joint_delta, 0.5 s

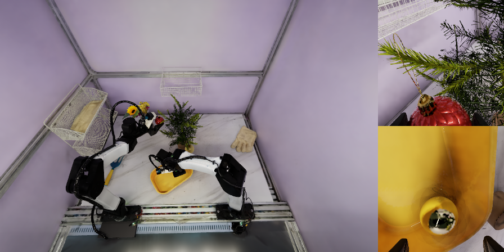R joints 60 106 79 -52 20 -48, 230 4 99, 39 -2 -92, 88 31 36, 67. L joints -12 93 57 27 33 20, 445 117 260, 69 -71 -14, -72 -65 -27, 56. Camera -130 -55 899, 64 -1 -77, -2 -100 0

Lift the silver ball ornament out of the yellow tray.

R500500498500500500499 L499501491497490498497
